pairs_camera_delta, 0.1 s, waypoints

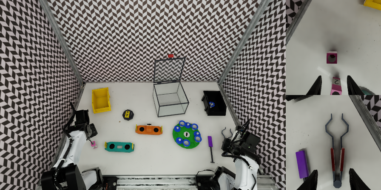R 484 277 817, 24 9 97, 92 30 -25, 49. L -319 225 843, -25 30 92, 86 -38 35, 42. Camera 886, -1 -63 -77

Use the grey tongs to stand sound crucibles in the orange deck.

R: position x=+0 y=+0 z=+0 rotation rx=-0.1 ry=+0.1 rz=+0.0 grip=-1 | L: position x=-6 y=-15 z=+7 rotation rx=+3.9 ry=+0.2 rz=+0.5 grip=-1
